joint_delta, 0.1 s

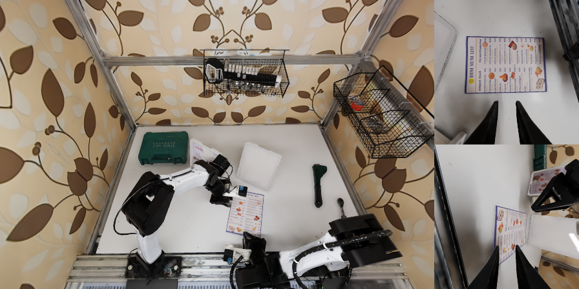R joints 100 91 34 -20 55 1, 92 -40 53, 78 28 -56, 61 -10 79, 25. L joints -39 104 68 -43 27 61, 231 19 66, -16 -46 -87, -97 24 5, 29. Camera -125 62 885, 63 0 -77, -1 -100 -1

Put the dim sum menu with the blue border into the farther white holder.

R510459504430464554501 L460535528548476444501
